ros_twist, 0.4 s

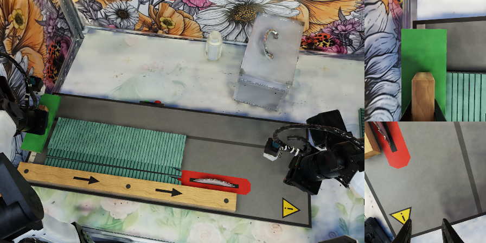R 198 -215 137, 12 24 -96, 89 -45 0, 37. L 351 478 107, 44 7 -89, -12 -98 -14, 20. Camera -37 37 896, 45 3 -89, 3 -100 -2

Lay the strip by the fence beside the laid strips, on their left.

right_twist: {linear: {x: 0.000, y: 0.000, z: 0.000}, angular: {x: 0.00, y: 0.00, z: 0.00}}
right_gripper: {position: 0.037}
left_twist: {linear: {x: -0.002, y: 0.000, z: -0.002}, angular: {x: 0.00, y: 0.01, z: 0.00}}
left_gripper: {position: 0.000}
